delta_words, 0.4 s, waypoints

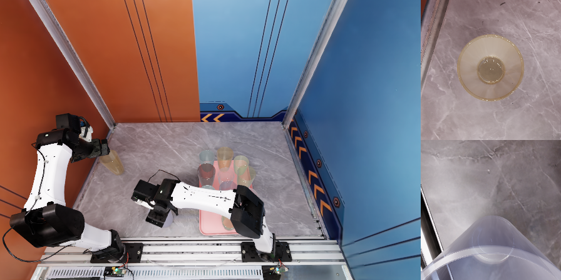R -213 755 255, -31 95 10, 28 -1 96, 82. L -495 628 458, -13 89 44, 96 1 29, 93. Camera 880, -1 77 64, 100 1 0

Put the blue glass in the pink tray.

R right 24 up 64 near 5 tipnear 2 cw 3 tipright 5 close 17 L right 0 tipaway 0 open 1
